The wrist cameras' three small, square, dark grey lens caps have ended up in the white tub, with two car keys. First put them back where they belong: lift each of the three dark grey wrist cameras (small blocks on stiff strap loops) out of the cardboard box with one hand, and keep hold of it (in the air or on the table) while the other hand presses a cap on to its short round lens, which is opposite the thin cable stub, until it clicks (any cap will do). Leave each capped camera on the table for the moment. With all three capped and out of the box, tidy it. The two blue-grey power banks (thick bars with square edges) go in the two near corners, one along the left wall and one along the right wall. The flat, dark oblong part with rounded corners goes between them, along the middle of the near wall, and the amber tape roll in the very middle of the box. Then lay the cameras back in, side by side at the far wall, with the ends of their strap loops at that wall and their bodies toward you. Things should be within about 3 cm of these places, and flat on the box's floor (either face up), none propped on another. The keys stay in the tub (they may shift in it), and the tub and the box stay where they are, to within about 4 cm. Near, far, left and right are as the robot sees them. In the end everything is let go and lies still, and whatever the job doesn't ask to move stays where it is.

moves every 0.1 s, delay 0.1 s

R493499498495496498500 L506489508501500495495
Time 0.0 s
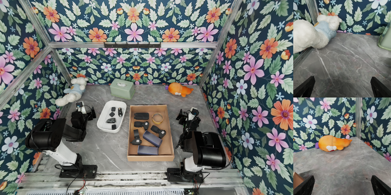C550 R570689376521514597596516477093 L392698388480527594598502520094

R487497495491492495500 L512478516502501491495
R485495494490491494500 L513471519503501489500
R481498495487489493493 L518467522502500486493
R477508495481487492493 L521474521498500483493
R479511495482489493500 L518484516496500486500
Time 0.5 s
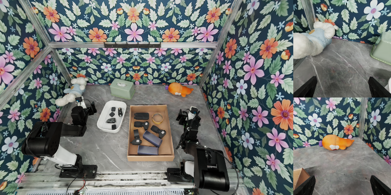C550 R567685374515519597598509483089 L396689395484525596598492519085

R477510493481487492500 L518490514493499485494
R475512491479486491500 L520495512489498483494
R471509490477484490493 L525494513487498482492
R469506488478483490493 L526492512486497481494
R469509486477483490493 L524499507484496482492
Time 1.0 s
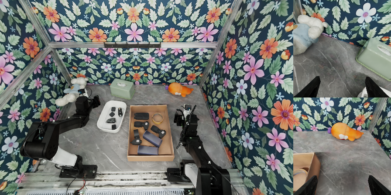C550 R560684372505535594600499495084 L405684402490533594595476518076

R470512484476483489500 L523504502482495483494
R471512483476483489494 L522510498480494485492
R472510483477483489500 L522515496478494486494
R472510483477483489494 L521517493477493488493
R473510483477483489500 L520517491477492489500
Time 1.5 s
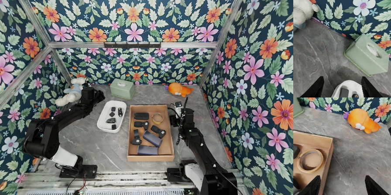C550 R548685368491559580597487520072 L416681406497552585587460527063

R473508482478483489495 L519517487477491490494
R474507482478483489500 L517518485477491492500
R475507481479484489500 L515519482476490494494
R477508482479484488500 L514520480476489495500
R479511481479484488495 L512521477476489497500
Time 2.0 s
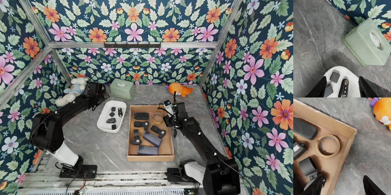C550 R536686364484579559588484544067 L426684403500572570580458543054

R481512482479484488495 L511522475476489498500
R482515482479484488500 L508524474475489500500
R483516482479484488500 L507525475475489501500
R483517482480484488500 L506527474476489503495
R484517482480483488500 L505529472476490505495
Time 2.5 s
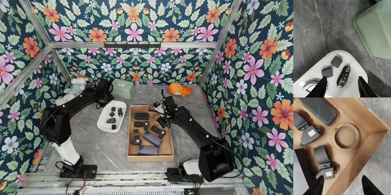C550 R527691361486593535575487564062 L432691398497587548573469561052

R485518483480483489500 L504531470476490506500
R487517484481484489500 L501529472478491506500
R491513486485488492500 L498523477482492506500
R495511487488490493500 L497519481486494505500
R498509489490492494500 L497516486490496504500
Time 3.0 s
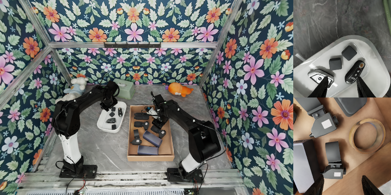C550 R522699358493599513562494578062 L435701391490596526568488573049

R497509491491492495500 L498515488492497503500
R497509491492493496500 L498514490493497503500
R498507492493494496500 L499514490493498503500
R498506492493494497500 L499514490493498503500
R497506493493494497500 L499513490493498503500
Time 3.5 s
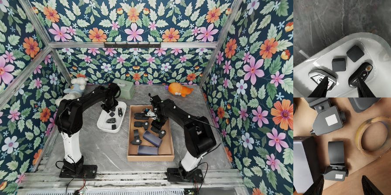C550 R521702357496600506557497582062 L435705390488597521565492575049

R497507492493494497500 L499513490494498503500
R497505492494495497500 L499510491494499502500
R498502492495496498500 L499507491495499502500
R498500493496497498500 L498506492495499502500
R499499493496497498500 L498505492496499502500
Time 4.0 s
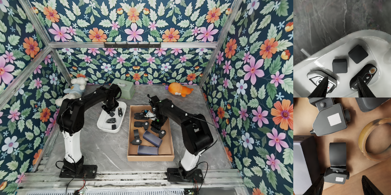C550 R520704357498600503554499584062 L435708389487597518565495576049

R499499493496498498500 L498505492495499502500
R499500493496498498500 L498505492496499502500
R500500494497498498500 L498504493496500502500
R501501495497499499500 L499502495
R501500497 L499500497
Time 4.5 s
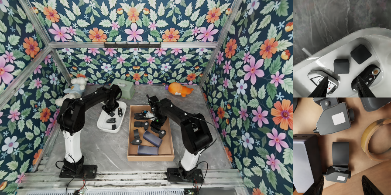C550 R520704355500600500552500585062 L435709388486598515564497577049

hold
hold
hold
L500499502
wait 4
R500511500 L500510502504498505500
R500520500 L500518503507497508500
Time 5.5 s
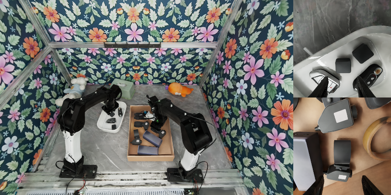C550 R520704355500600499552501585062 L435709387485598514564499577049

R501522499 L499521502507497510500
R502524497 L496520501505497508500
R501521499 L493514504504497505500
R501519499 L492510504503497503500
R501518499 L493509502502498502500
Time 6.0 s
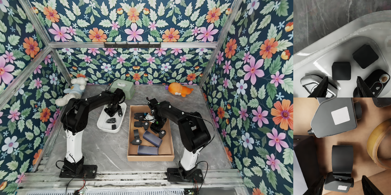C550 R520711355500600499552501585062 L436715388478596519564500577049

R501516498 L494509500
R501515499 L493509499
R502515498 L493509499
R502515497 L493510499
R502513497 L492509499
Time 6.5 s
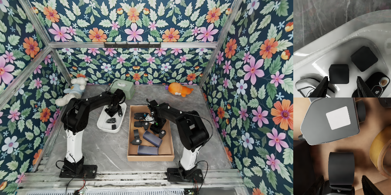C550 R519715355499600500552501585062 L436717388478596520563499577049

R502509497 L493507498
R502507497 L492506498
R503506496 L492505498
R503506495 L492505498
R503506495 L492504498
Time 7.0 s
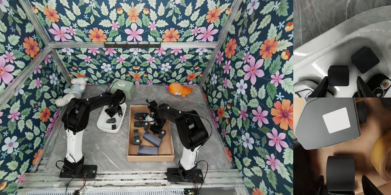C550 R519716356499600500552500585062 L436718388478596520563498577049

R503504496 L493503498
R501502498 L495501500
L497500501
hold
hold
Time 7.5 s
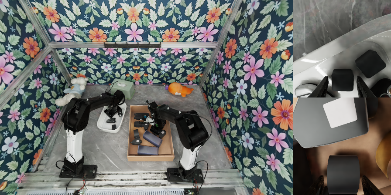C550 R520718355500600499552501585062 L435719388476595519563500578049

hold
hold
R501499500501500500460 L500500500500500500460
R501499500501500500460 L500500500500500500460
R500499500500500500460 L500500500500500500469
R500499500500500500466 L500500500500500500469
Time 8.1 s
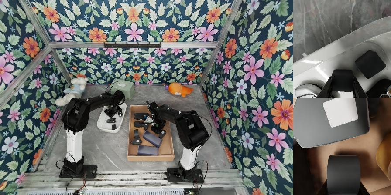C550 R520718354500600499552501585035 L435719388476595520563500578032

R500499500500500500466 L500500500500500500469
R500499500500500500466
R500491500 L501492499
R500484500 L502485498
R500467500 L504467497
R500450501 L507450497
R499455503 L508453499
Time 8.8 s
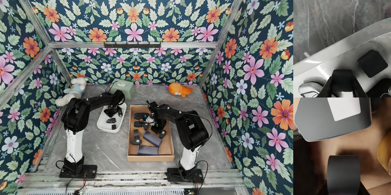C550 R520715354501600497552502585035 L434717387475595518562502579032

R500469501 L506463498503501499490
R502487496 L504479495
R502494496 L504487496
R500494500 L505488498
R499494501 L506488499
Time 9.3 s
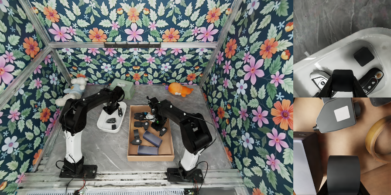C550 R520707354500600498552501585035 L434709387475595518561501579032

R499494503 L506488501
R499496503 L504489502503500498490
R499497502 L502492503
L500496502
hold
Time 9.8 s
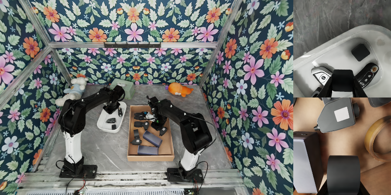C550 R520706354500600498552501585035 L436706387476595520562499578032

hold
L500502500
hold
L500502500
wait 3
L501502499
L500502499
L500502499
R495488498503494496490 L503495495504507498490
R489476496505489491490 L506488490508513495490
R486472494507485487490 L508480486512518493490
R488475492508483484490 L514472489516522491490
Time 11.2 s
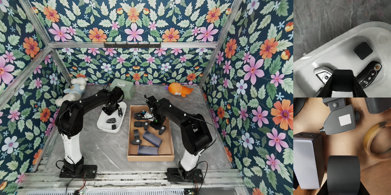C550 R517701354502600502547497588035 L435705384478595524565496575032

R496484491507484482490 L518471493518523490490
R499488492507485480490 L519475494518524490490
R499488495507484480490 L519478494517524490490
R497489496508484480490 L520477494517525490490
R497491497508484480490 L521475494518525490490
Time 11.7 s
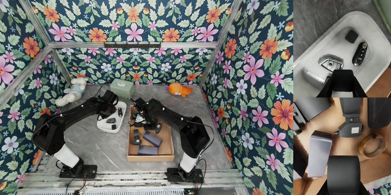C550 R510692351516598515525481595035 L438696377497589545580476555032

R498494497508484479490 L522474494519526490490
R498495498508483478490 L522474493519526490490
R497494499508483478490 L522473493519526490490
R496493500508483478490 L522472493519526490490
R495492500509483478490 L522471492520526490490
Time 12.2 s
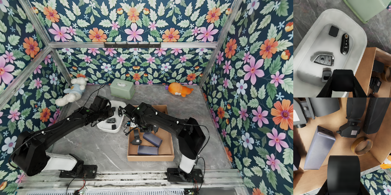C550 R505687349527591530500468595035 L442687371520578559587459526032

R496492500509483477490 L522470491520526490490
R496491500509483477490 L520470491520525490490
R496490500510483477490 L519469492520525490490
R495489501510483478490 L519468491521526489490
R495488501510482477490 L520468489521526489490
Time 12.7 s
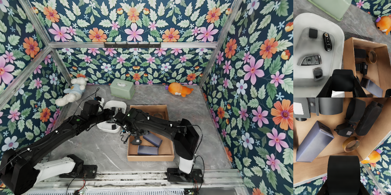C550 R500683347535581546474461588035 L446679366544563564585447494032

R494488502510482477490 L520467488522526489490
R494488502511482477490 L521466487522527489490
R493487501511482477490 L520465486523527489490
R492486501511482477490 L520464485523527489490
R491485502512481477490 L520464483524527489490
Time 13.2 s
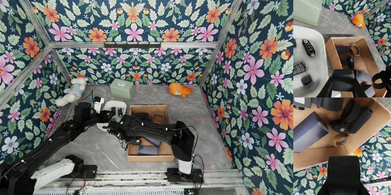C550 R496677345537569562449459576035 L450671361566545559573442463032

R491485502512481477490 L519463481524527489490
R491485502512481476490 L518463480524527489490
R490486502512481476490 L517462479525527489490
R489486501512481476490 L516463478525527489490
R489486501513480475490 L515464477525527489490
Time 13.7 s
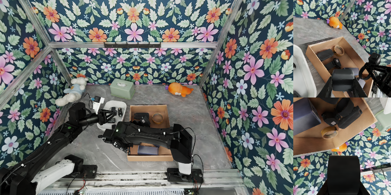C550 R491671343533555577428463558035 L455662355585526546552444436032

R488486501513480475490 L515464476525527489490
R488486500513480475490 L514466476525527489490
R487485500513480477490 L513467476525527489490
R486482499514480478490 L513469475525526489490
R486479499514480480490 L513470474525526488490
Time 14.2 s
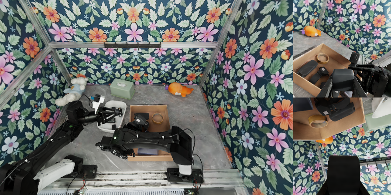C550 R487667342525541588410476536035 L461652349597508524525455414032

R486478499513483483490 L514478477522522490490
R487481499512487486490 L514484480519518492490
R489485499511491488490 L513489482516514494490
R491490499509493489490 L511491486514511495490
R493491498508494490490 L509494489511509495490
